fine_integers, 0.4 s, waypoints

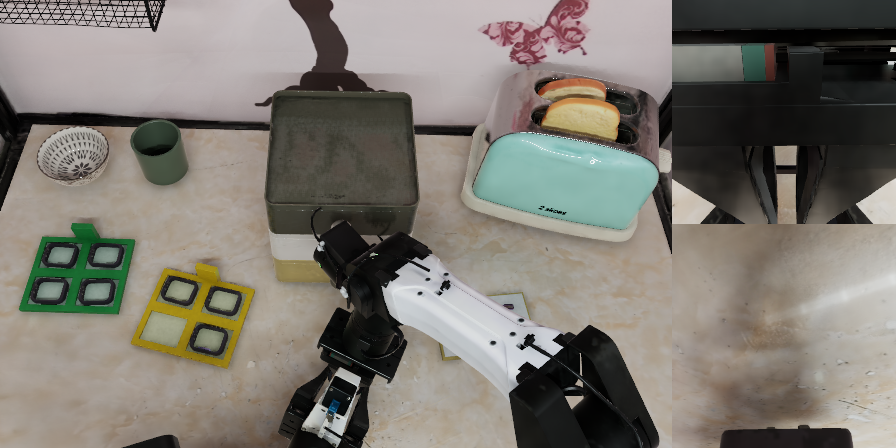R 275 -27 58, -22 22 -95, -42 -90 -11, 13. L 265 -23 62, 89 -39 -24, -42 -90 -11, 49. Camera 5 0 867, 54 -1 -84, 1 -100 2
27465,-2689,5770,-28803,6120,3909,1287,26499,-2311,6237,22649,-6137,18085,4921

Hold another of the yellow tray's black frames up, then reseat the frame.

28922,-3467,2712,-29074,6188,3488,0,26307,-2577,8891,22020,-5531,18368,3401
